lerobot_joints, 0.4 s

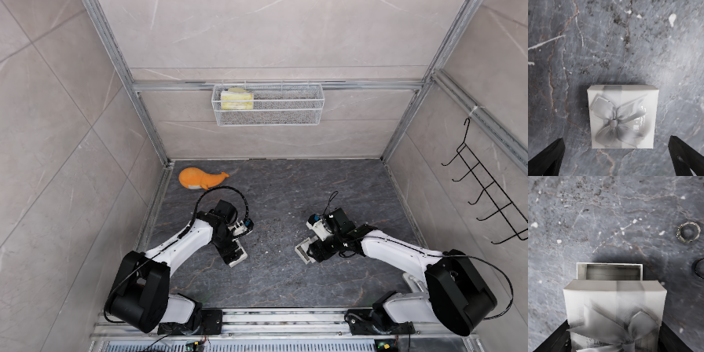R joints 30 79 37 -26 -14 0, 229 -128 59, 21 39 -90, 57 -79 -22, 72. L joints -22 80 47 -48 6 35, 230 193 74, 11 -16 -98, -84 -54 0, 94. Camera -122 67 901, 64 0 -76, 0 -100 0
{"right_j1.pos": 29.6, "right_j2.pos": 78.7, "right_j3.pos": 37.2, "right_j4.pos": -25.8, "right_j5.pos": -13.9, "right_j6.pos": -0.4, "right_grip.pos": 77, "left_j1.pos": -22.3, "left_j2.pos": 80.0, "left_j3.pos": 46.8, "left_j4.pos": -47.8, "left_j5.pos": 5.9, "left_j6.pos": 34.7, "left_grip.pos": 100}

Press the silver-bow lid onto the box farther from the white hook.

{"right_j1.pos": 30.0, "right_j2.pos": 83.6, "right_j3.pos": 39.4, "right_j4.pos": -22.5, "right_j5.pos": -13.6, "right_j6.pos": 1.2, "right_grip.pos": 74, "left_j1.pos": -22.3, "left_j2.pos": 80.0, "left_j3.pos": 46.8, "left_j4.pos": -47.8, "left_j5.pos": 5.9, "left_j6.pos": 34.7, "left_grip.pos": 100}
